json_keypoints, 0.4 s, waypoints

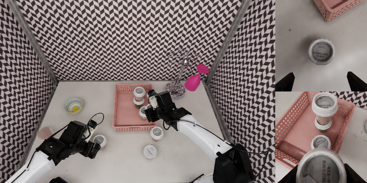R 365 -113 172, 60 32 -73, 47 -88 0, 72. L 204 192 127, 44 -24 -87, -48 -88 0, 89. Camera -104 -26 884, 64 -1 -76, -1 -100 1
{"right": {"points": [291.9, -151.9, 259.0, 342.8, -72.3, 171.8, 386.2, -153.5, 171.7]}, "left": {"points": [151.1, 220.9, 231.4, 177.8, 144.8, 127.2, 230.1, 240.0, 127.7]}}

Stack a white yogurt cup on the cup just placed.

{"right": {"points": [324.4, -135.3, 257.7, 375.6, -57.5, 170.2, 417.4, -134.9, 170.0]}, "left": {"points": [172.9, 205.0, 196.2, 199.1, 128.6, 91.8, 251.8, 225.3, 92.3]}}
